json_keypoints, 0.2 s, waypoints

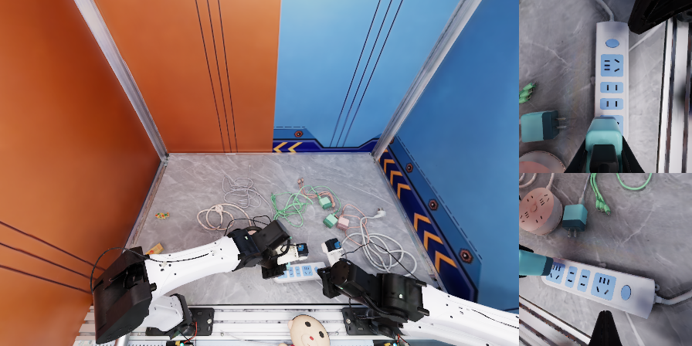R 121 -138 92, 47 39 -79, 30 -92 -27, 0. L 145 -16 94, 4 -50 -87, -99 -10 1, 25. Camera -57 57 793, 65 0 -76, 0 -100 0
{"right": {"points": [64.4, -184.2, 187.0, 117.5, -128.6, 94.3, 123.6, -147.0, 89.0]}, "left": {"points": [139.8, 43.7, 198.4, 122.5, -18.4, 94.7, 167.3, -13.9, 94.3]}}

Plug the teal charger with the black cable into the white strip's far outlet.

{"left": {"points": [138.9, 43.7, 190.8, 133.2, -15.6, 86.1, 153.1, -13.9, 85.9]}}
